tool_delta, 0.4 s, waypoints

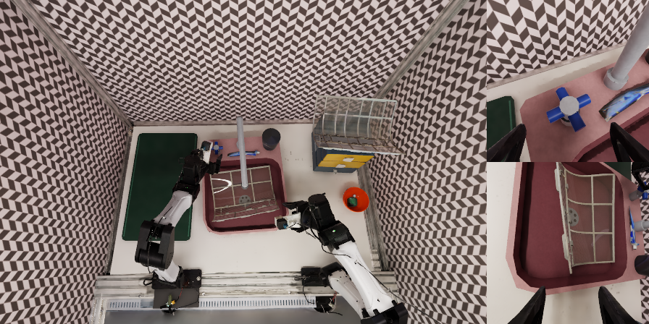R 161 981 157, -59 72 36, -8 -49 87, 50. L -142 1014 414, 33 47 82, 93 0 -37, 83. Camera 1150, 0 94 35, 100 0 0

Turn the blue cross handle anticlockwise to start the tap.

R514493526507501490501 L500500500500500500499
